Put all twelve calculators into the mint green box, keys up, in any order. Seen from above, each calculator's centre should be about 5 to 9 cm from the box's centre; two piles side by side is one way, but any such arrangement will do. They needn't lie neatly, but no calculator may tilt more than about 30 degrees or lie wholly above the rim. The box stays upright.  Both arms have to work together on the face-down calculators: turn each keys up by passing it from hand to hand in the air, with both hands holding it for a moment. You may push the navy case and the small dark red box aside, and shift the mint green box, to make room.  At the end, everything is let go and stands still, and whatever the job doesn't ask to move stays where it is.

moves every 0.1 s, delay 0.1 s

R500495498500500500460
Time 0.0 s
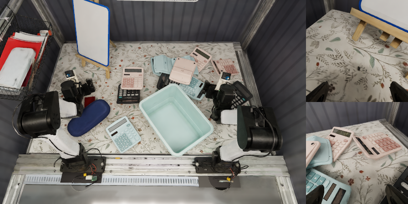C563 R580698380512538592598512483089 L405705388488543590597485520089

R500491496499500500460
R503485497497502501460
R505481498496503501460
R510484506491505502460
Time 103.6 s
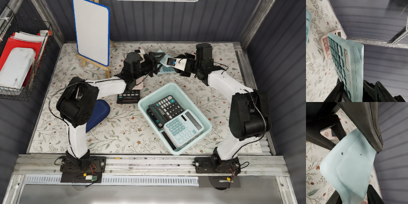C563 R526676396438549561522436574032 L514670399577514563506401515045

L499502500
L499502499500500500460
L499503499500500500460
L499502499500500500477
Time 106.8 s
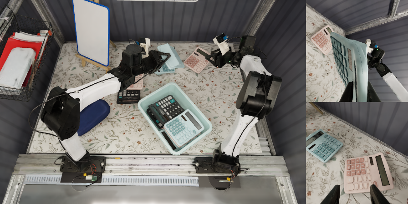C563 R577684416438550560573511567042 L519650383582521553537409479016

R543535516464515536500 L511478450531519540490
R528536510469512531500 L509487451530519541490
R515536506473509527500 L506490452531519541490
R500530501480505520500 L503495452531520540490
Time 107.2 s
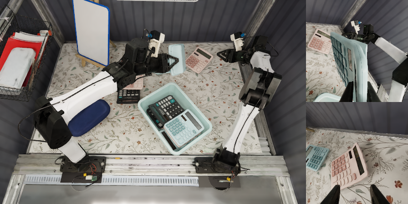C563 R594693424435547559575547546042 L524639367584532543553439442016

R493524500486502515500 L501498452530521540490
R490517497491500511500 L498502453530522539490
R491511497494499508500 L496505454530523539490
R492509497495499506500 L494512456529525539490
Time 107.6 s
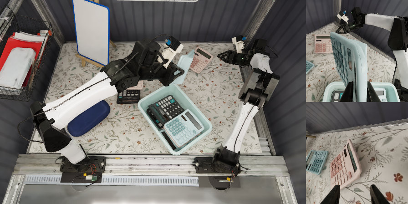C563 R595698425433546558572560536042 L527635351580548536550480416016

R492509497496498505500 L493516457528525539490
R492509497497498505500 L493521460528527538490
R492509497497498505500 L494528462527528539490
R492511496496498504500 L493535464526529539490
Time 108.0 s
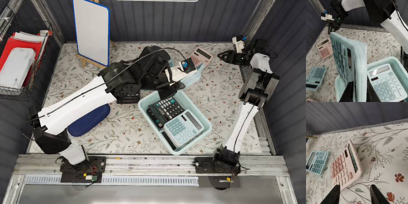C563 R595698425432545557571561536042 L527634335573561531523520405016

R494509497497499503500 L493537466526530539490
R496505497498499502500 L491538466525531537490
R499501498 L490537467525532536490
L490539469524533534490
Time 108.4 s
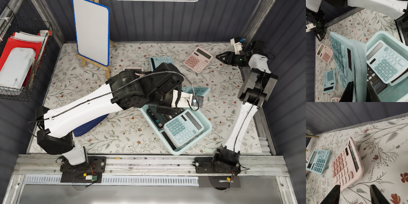C563 R593700425430544555568564535042 L526641321561575527481546413016

L490541471524533533490
L491546477521529529490
L491553481518525527490
L491549490512517520490
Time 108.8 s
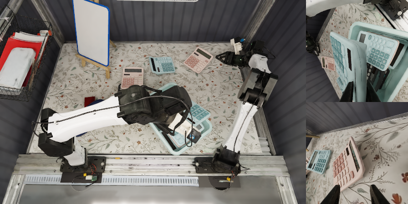C563 R593700425429544555568565535042 L524651310549583526442553439016

L495535497508510512490
L498518502506504505490
L499507503504501502490
L499502502503499501490
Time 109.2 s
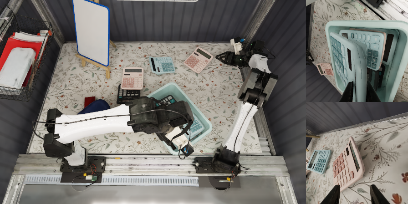C563 R593700425429544555568565535042 L522662308541587526428549451016

L497501501
L496502501
L496502501
L496503500
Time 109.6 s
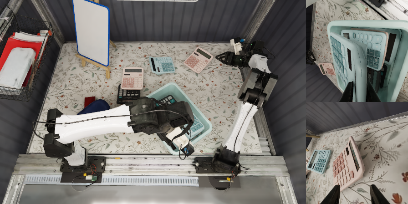C563 R593700425429544555568565535042 L523661309542586528428550452016

L496503500
L496503500
L497502500
L497501500
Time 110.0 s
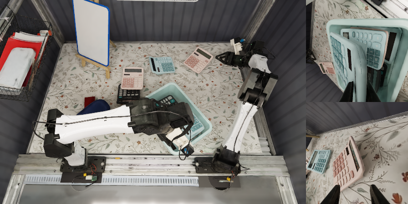C563 R593701425429544555568565535042 L522662309541587529428550452016

L498501500
hold
hold
hold
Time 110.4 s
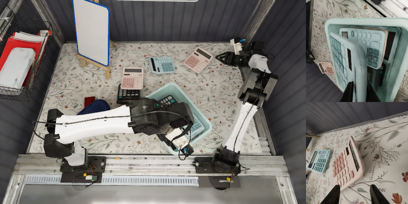C563 R593701425429544555568565535042 L522662309540587529428549452016

hold
R494505505499500498500 L501507500
R488510509499499496500 L501515500499500499490
R482517516499499494500 L503529501
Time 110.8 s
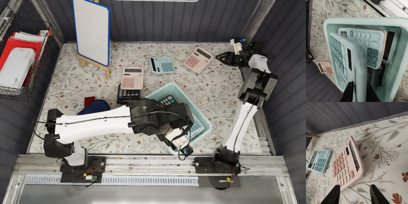C563 R592701425429545555568565535042 L521664308539587529427549451016

R476521521499499492500 L507538502499500496490
R475521524500500493500 L510535502500501494490
R478517525500501495500 L513528502500501493490
R484512524501503496500 L515510503501501492490
